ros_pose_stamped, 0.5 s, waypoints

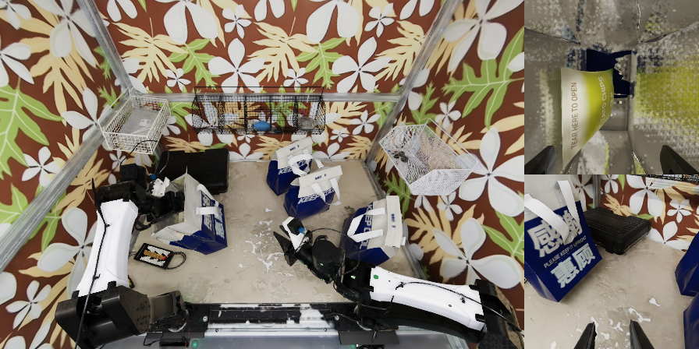R 199 -29 228, 72 65 -23, 67 -74 1, 28. L 280 308 234, 40 -31 -86, 18 -90 41, 80. Camera -97 26 839, 66 0 -75, -1 -100 -1
right_pose: {position: {x: 0.1991, y: -0.0287, z: 0.2280}, orientation: {x: -0.729, y: -0.287, z: -0.582, w: 0.219}}
right_gripper: {position: 0.0275}
left_pose: {position: {x: 0.2803, y: 0.3082, z: 0.2344}, orientation: {x: 0.956, y: 0.129, z: 0.182, w: 0.189}}
left_gripper: {position: 0.0800}

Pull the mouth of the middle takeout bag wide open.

right_gripper: {position: 0.0272}
left_pose: {position: {x: 0.2713, y: 0.3327, z: 0.2070}, orientation: {x: 0.884, y: 0.089, z: 0.238, w: 0.392}}
left_gripper: {position: 0.0928}
